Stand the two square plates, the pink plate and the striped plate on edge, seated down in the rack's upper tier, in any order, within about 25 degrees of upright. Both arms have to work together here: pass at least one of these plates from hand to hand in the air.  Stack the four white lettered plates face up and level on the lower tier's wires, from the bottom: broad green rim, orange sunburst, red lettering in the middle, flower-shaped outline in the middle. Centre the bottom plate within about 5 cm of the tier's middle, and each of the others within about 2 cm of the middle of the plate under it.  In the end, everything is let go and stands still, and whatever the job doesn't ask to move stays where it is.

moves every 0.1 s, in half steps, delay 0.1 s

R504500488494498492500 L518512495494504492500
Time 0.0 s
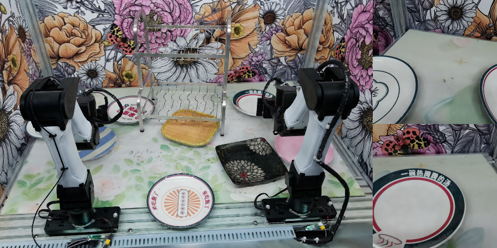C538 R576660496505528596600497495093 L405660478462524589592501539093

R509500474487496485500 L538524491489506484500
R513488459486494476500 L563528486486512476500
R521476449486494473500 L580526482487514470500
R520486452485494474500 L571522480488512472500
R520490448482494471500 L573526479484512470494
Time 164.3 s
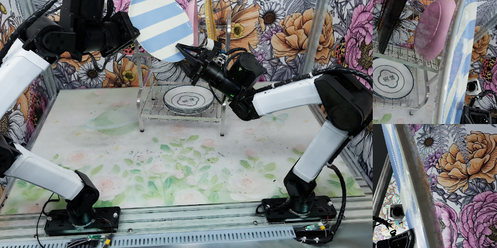C538 R490586448417454532463588530028 L466573438541529587580443481005

R493518507500502493508 L488490501
R493518507497500492500 L497492502
R493516505497500495500 L500492500
R495512503 L503492501
R509514496 L503492501
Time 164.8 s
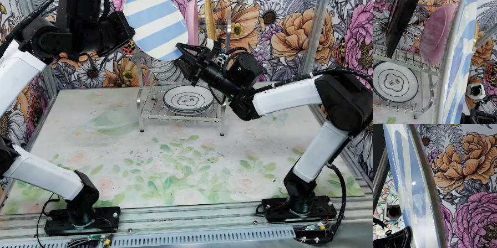C538 R490588449416456532465589531035 L464572439538528588581443483005

R523518491 L503492501
R537526484 L503492498
R548532482500498500500 L503494498
R552530481 L502496499
R551528479
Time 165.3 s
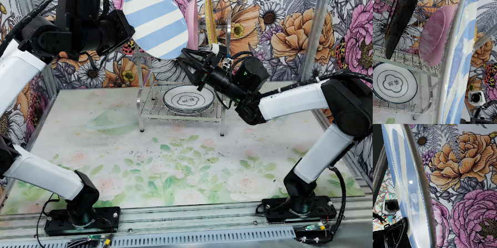C538 R496592447416458533467589531035 L464571439538527588580443483005

R547524480 L502490513505496507495
R542520481 L505480525507492514495
R536516482 L510464546514484524495
R533516485 L510454561517478532495
R524512489 L502466549515480526495
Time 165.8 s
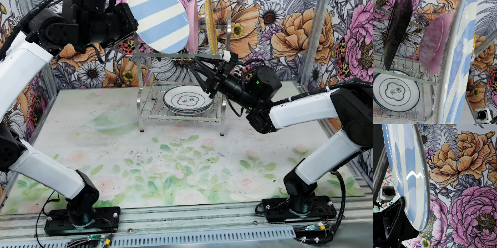C538 R503596444416457532467589532035 L467566445532526591585451484005

R520510491 L502464549515478529495
R518512490497498502500 L502460552517476532495
R519512492 L501456548516478527495
R519512492 L507458553518476529495
R517516496 L510460556517474532495
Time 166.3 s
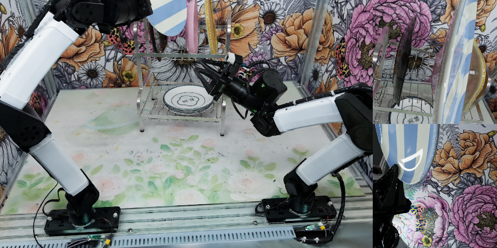C538 R505596443416456532466588532035 L470559454519522596593466489005

R513518498 L508462550516476527495
R511516498 L511462555515476529495
R509510496 L512462560515474533495
R509508496 L508466550514476527495
R508508497 L511482558510476529495
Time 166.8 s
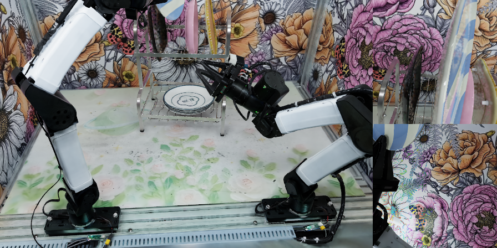C538 R506597442416457532467589532035 L476551465504514599599483498005

R509510499 L513492564509474530495
R506508498 L511492563508476526495
R504502499 L509514566503478522495
R503496498 L508534568496480519495
L508544572495480518495
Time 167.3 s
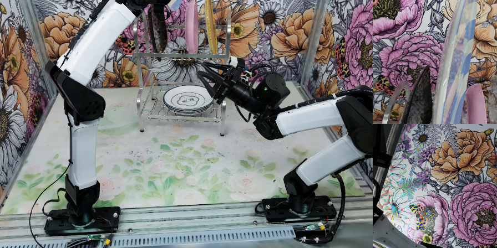C538 R507598442415457532466589530035 L481550477491509599600498509005

L503534554496486512495
L501550548491488508495
L499558544489490502495
L496554539490492500495
L500570542486492497495
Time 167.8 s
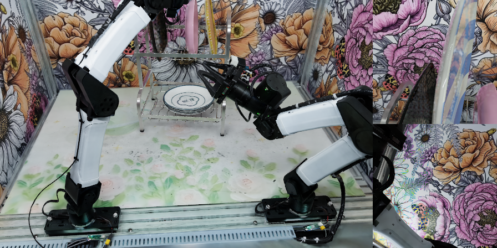C538 R507597442416456531465589530035 L482557487484511598599505516005

L502582542484494494495
L506588540483496492495
L504590538481498494495
L502578530485498493495
L497564524490496492495
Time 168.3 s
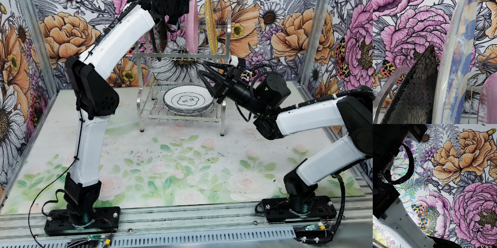C538 R507597442416456531465589530035 L482569494482519596598503518005

L496546515493496493495
L491530508497496492495
L485516506499496491495
L483518504498496494495
L480514499498496494495
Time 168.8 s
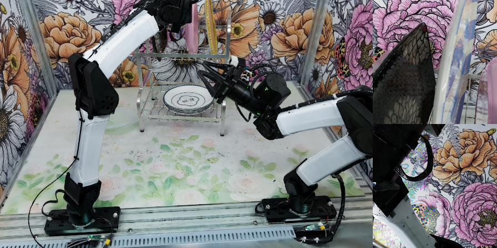C538 R507597442416456531465589530035 L484577497482524595598503518005

L479512495501494494495
L480504492503494493495
L478498489503496493495
L475490485504496492495
L474486484505496494495
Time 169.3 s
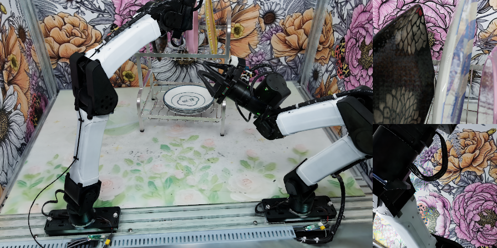C538 R507598442416456531465589530035 L485583499482526595598505518005

L474482484505494494495
L475480485505494494495
L477482487504494495495
L475482485504494495495
L475482485504494495495
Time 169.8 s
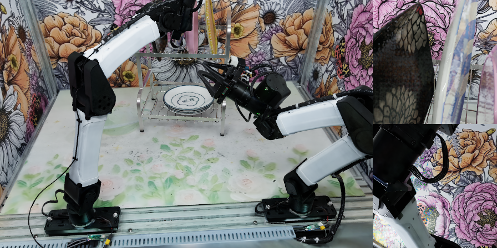C538 R507598442416457531465589530035 L484583498482526595598504518005

L477484487504494495495
L480488492502494496495
L486496497
L494506502
L499510503
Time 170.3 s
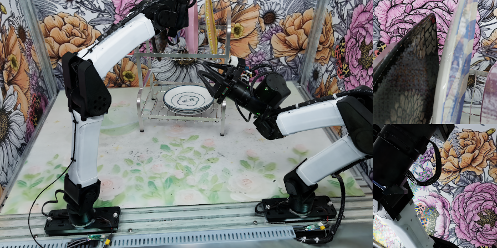C538 R507598442416457532465589530035 L481579496481524595598500520005

L504510502
L504510502
L504510502
L504510502
L504508502
L504508502
L504506502
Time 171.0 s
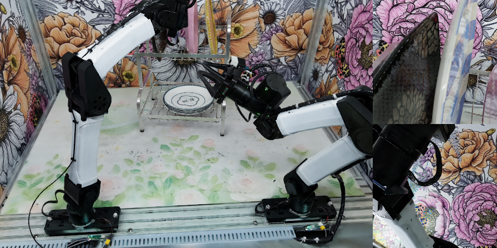C538 R507598442416457532465589530035 L481580496480524595598500521005

L505504504
L505504504
L505504504
L505502504
hold
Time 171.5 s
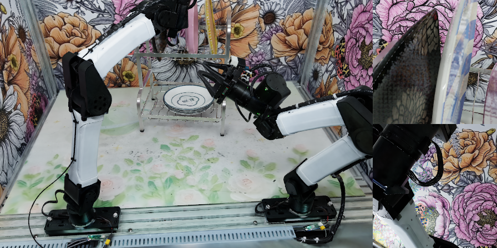C538 R507598442416457532466589530035 L481581497480525595598501521005

L503496501
L502494499
L501494497
hold
hold
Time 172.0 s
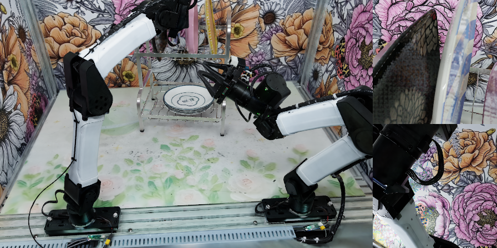C538 R507598442416457532466589530035 L481581497480525595598501521005

hold
L497496499507498500495
L497494499512496499495
L497496499516494499495
L493492493518492498495
L490478485521492495495
L492470481522494492495
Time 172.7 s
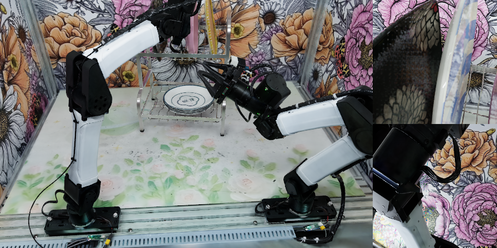C538 R507598442416457532466589530035 L481586499475521595597503525005

L491470480520496494495
L489474481517496496495
L489474484512498496495
L490474485509498496495
L491474484507500495495
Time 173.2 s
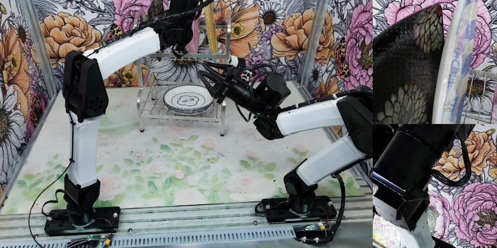C538 R507598442416457532466589530035 L481586498473515595596501528005

L493478486507502495495
L494480485505502497495
L494480485505502497495
L495482486
L496486491
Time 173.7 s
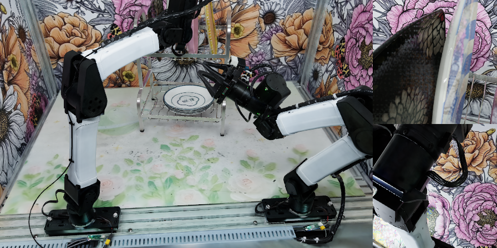C538 R507598442416457532466589530035 L481584497473514595596499528005

L498496497
L501506502
L502510503
L503510505
L502508503
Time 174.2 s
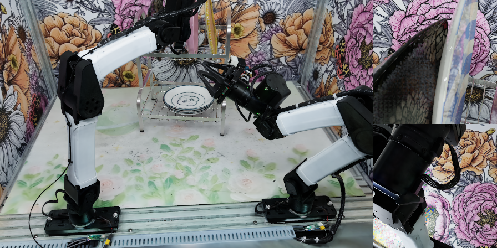C538 R507598442416457532466589530035 L480582496473513595596497528005

L502508503
L502508503
L502508503
L502508503
L502508503
L504506502
L504506502
L504506502
L502506503
L504506502
L504506502
L504504502
L502504503
L502504503
L502502503
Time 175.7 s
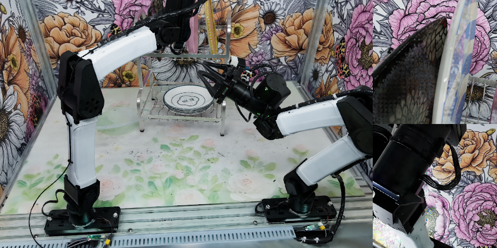C538 R507598442416457532466589530035 L480582496473513595596498527005

hold
L501506502
L500508500502500499496
L500512500
L499516498
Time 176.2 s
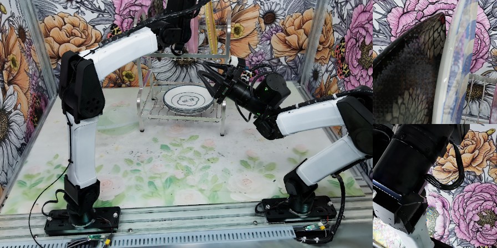C538 R507598442416457532466589530035 L481584496473514595596499527005

L498506497505500497496
L495498496508500494496
L494492495510500493496
L493484493509500492495
L492480491510500490495
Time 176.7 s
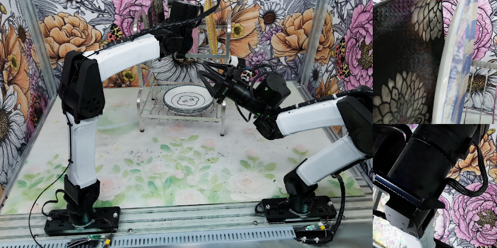C538 R507598442416457532466589530035 L482592497473516595596503527005

L489476491510500490496
L489480491510498490496
L488480489509498492495
L488484486509500492495
L487486487507500493496
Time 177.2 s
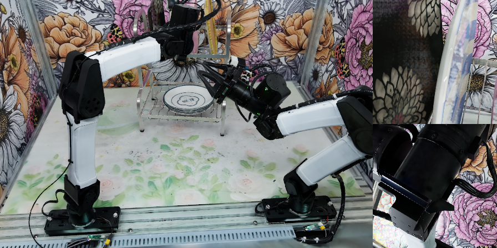C538 R507598442416457532466589530035 L482593498473515595596501527005

L488490486507500495496
L489494488505500497496
L489496488
L490500490
L493504490
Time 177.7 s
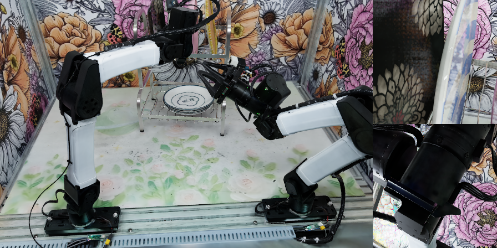C538 R507598442416457532466589530035 L482594497474513596596498527005

L493506490
L493510490
L493516490
L494518492
L494522492
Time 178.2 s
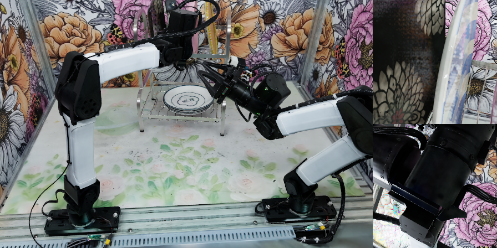C538 R507598442416457532466589530035 L482595497473511596596496527005

L495526493
L495528493495502503496
L497532495493502505496
L497536495493502507496
L499540496491502508496
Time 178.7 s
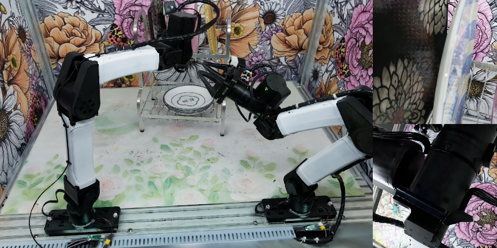C538 R507598442416457532466589530035 L481596497473510596596493528005

L499538496490502510496
L501536497488504511496
L501536497488504511495
L501536497488504511496
L502536496488504511496
L501536497488504511496
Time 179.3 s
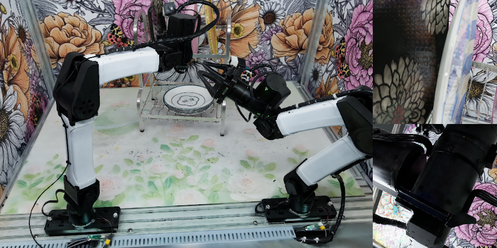C538 R507598442416457532466589530035 L481596496472509596596492528005

L501534497488504511496
L501534497488502511496
L502532499488502511496
L503530501488502511496
L503530501488502511496
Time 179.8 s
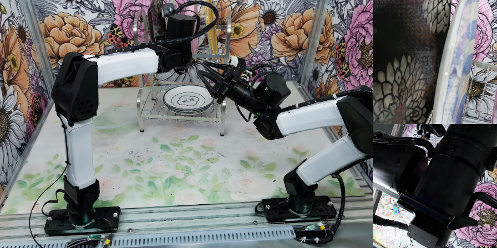C538 R507598442416457532466589530035 L481596496473509596596492528005

L503528501490502510496
L500500500500500500496
L500500500
hold
hold
hold
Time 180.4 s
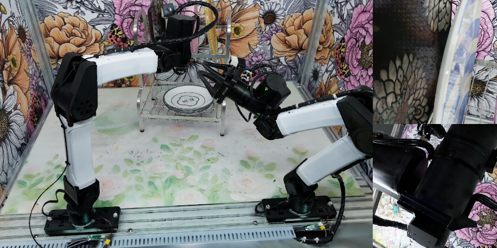C538 R507598442416457532466589530035 L480597495473510596596493528005

hold
L501500502500500500514
L501500502500500500512
L501498502500500500509
L499476503509498492500
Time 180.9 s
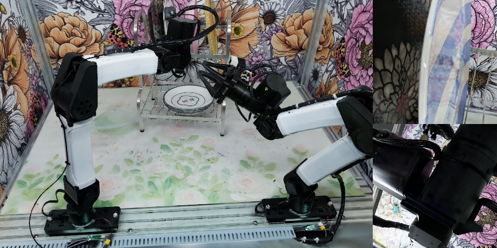C538 R507598442416457532466589530035 L480601495473514595596499527016

L499470503512498489500
L501470502512498489500
L501470502510498490507
L501474502509498492507
L499478503507498493500
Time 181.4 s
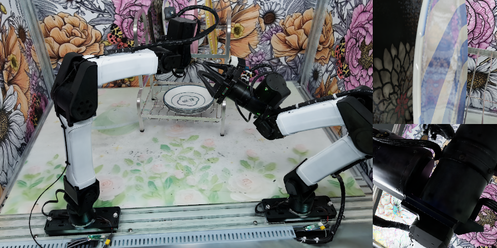C538 R507598442416457532466589530035 L481599495473512596596496527023

L498482501505498494500
L497486499
L499492498
L500496483
L502498467500498500500
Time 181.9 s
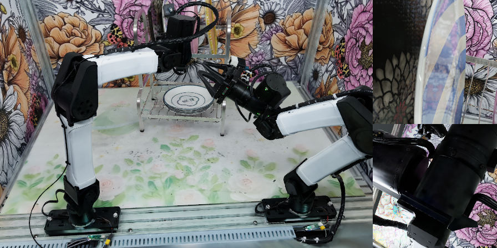C538 R507598442416457532466589530035 L481597496473510596596493528023

L505498451
L507498437
L504496429
L500496430
L489502449495494503500
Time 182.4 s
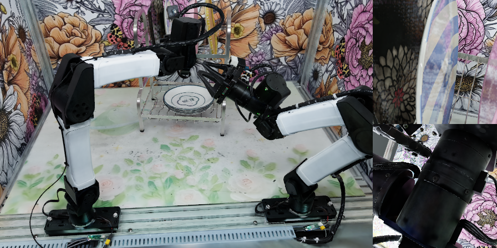C538 R507598442416457532466589530035 L485595488474509596596491526023

L485510454495494506500
L486514459493494507500
L484512463494494509500
L487508463495496506500
L483508465495496506500
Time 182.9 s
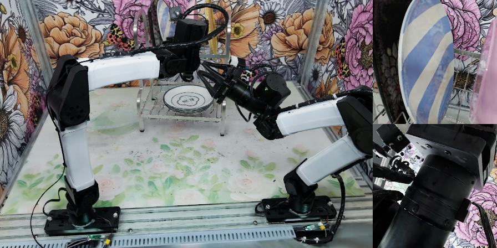C538 R507598442416457532466589530035 L487594481474509596596490527023

L483508468495496506500
L483508468496496508500
L483510468496496508500
L482510471496496508500
L484510473496496508500
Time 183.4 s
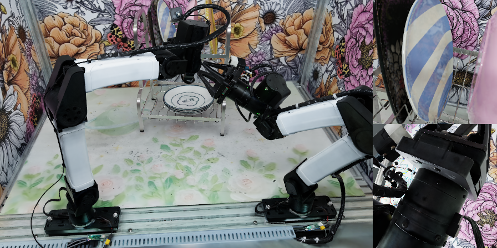C538 R507598442416457532466589530035 L488594478474509596596490526023

L485508474496496508500
L484510477496496508500
L482510481495498506500
L479508483495496506500
L478508486496496508500
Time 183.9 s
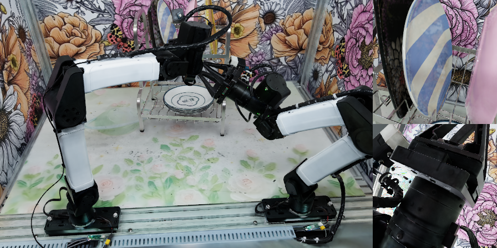C538 R507598442416457532466589530035 L489594476474509596596490526023

L480506485497496507500
L481504486497498507500
L484504487496498505500
L490504492
L496508498
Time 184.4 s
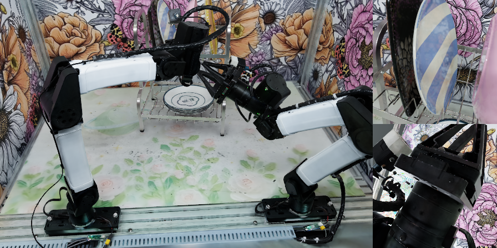C538 R507598442416457532466589530035 L486594474473510596596492528023

L500508500
L501506502
L503504501
hold
hold
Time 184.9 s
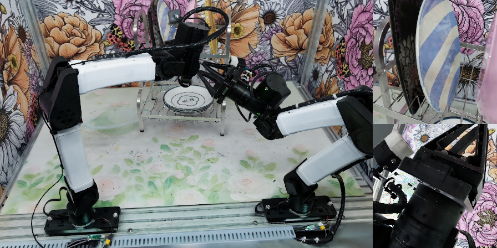C538 R507598442416457532466589530035 L486595474473510596596494528023

hold
hold
hold
hold
hold
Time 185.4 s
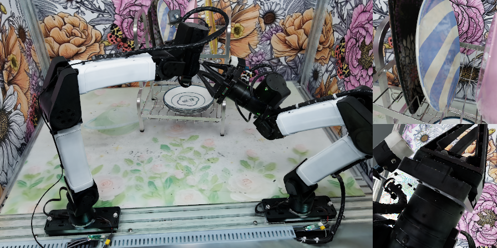C538 R507598442416457532466589530035 L486595474473510596596493528023

hold
hold
hold
hold
hold
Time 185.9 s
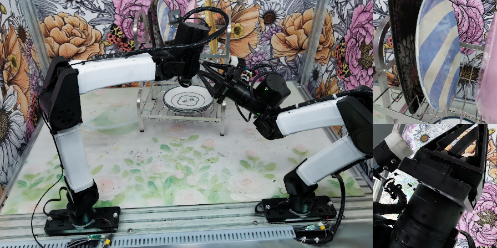C538 R507598442416457532466589530035 L486595474473511596596493528023

done
